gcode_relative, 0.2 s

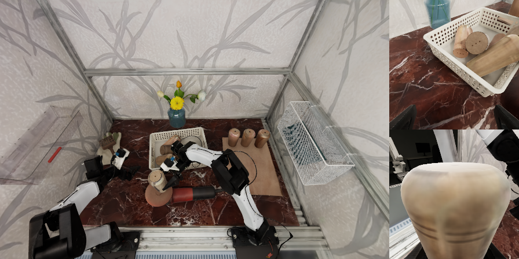R 199 104 168, -67 74 -9, 74 67 -1, 59. L 329 274 127, 69 -55 -48, -62 -78 1, 95. Camera -91 -45 878, 64 -1 -76, -4 -100 -1

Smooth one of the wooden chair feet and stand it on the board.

T1 G91 G1 X-0.1 Y0.0 Z-5.1 A0.0 B0.0 C0.0 S18.8
